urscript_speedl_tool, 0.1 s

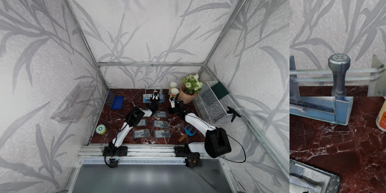R 258 761 473, -19 71 68, 96 0 26, 59. L 108 727 638, 4 -11 99, 100 0 -4, 13. Camera 895, 0 77 63, 100 0 0

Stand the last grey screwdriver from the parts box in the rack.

speedl(in_tool([0.000, 0.000, 0.000, 0.00, 0.00, 0.00]), a=5) # right
rq_move(94) # right
speedl(in_tool([-0.007, -0.002, 0.002, 0.00, 0.00, 0.00]), a=5) # left
rq_move(234) # left
